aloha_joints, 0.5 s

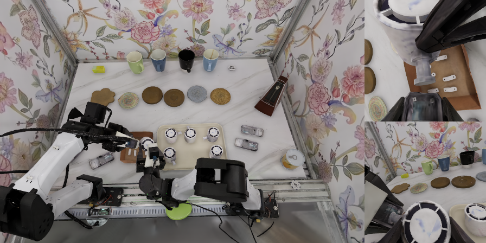R joints 88 118 51 63 72 19, 172 110 136, 96 28 -3, 26 -93 -24, 53. L joints -9 59 40 -49 26 94, 206 199 113, 28 -49 -83, -89 20 -42, 43. Camera -137 -41 878, 50 3 -87, 7 -100 0
[-0.162, 1.022, 0.702, -0.860, 0.459, 1.647, 0.45, 1.543, 2.053, 0.890, 1.092, 1.253, 0.324, 0.55]

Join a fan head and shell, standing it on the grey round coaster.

[-0.159, 0.994, 0.732, -0.853, 0.508, 1.629, 0.00, 1.529, 2.153, 0.988, 1.254, 1.306, 0.244, 0.13]
